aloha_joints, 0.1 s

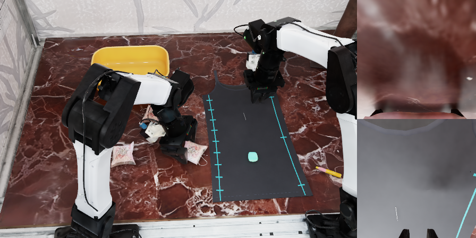R joints 22 124 101 -68 -4 15, 380 -140 59, -3 6 -100, 12 -99 -6, 19. L joints -33 106 62 -42 22 -101, 240 74 15, -15 -34 -93, 92 -40 -1, 64. Camera -315 130 883, 61 -3 -79, -5 -100 0
[-0.570, 1.854, 1.088, -0.737, 0.379, -1.760, 0.68, 0.391, 2.156, 1.762, -1.186, -0.061, 0.267, 0.20]

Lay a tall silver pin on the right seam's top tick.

[-0.570, 1.854, 1.088, -0.737, 0.379, -1.760, 0.45, 0.443, 2.134, 1.721, -1.165, -0.024, 0.350, 0.16]
